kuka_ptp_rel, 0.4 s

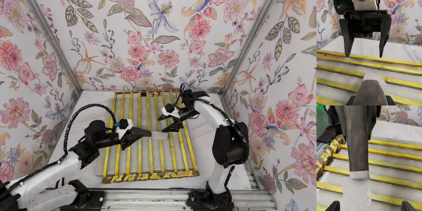R joints 15 105 90 -77 -66 -93, 281 -69 233, -25 88 -41, 96 28 1, 64. L joints -33 59 31 15 35 9, 226 40 244, 35 -92 -18, -93 -35 -4, 33. Camera -126 -41 842, 66 -1 -75, 0 -100 1

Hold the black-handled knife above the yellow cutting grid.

R: PTP_REL {A1 0.58, A2 -0.03, A3 -0.47, A4 0.47, A5 -0.27, A6 -0.06}
R: GRIP(63.9)
L: PTP_REL {A1 0.50, A2 0.57, A3 0.31, A4 -0.38, A5 -0.12, A6 -0.02}
L: GRIP(0.0)
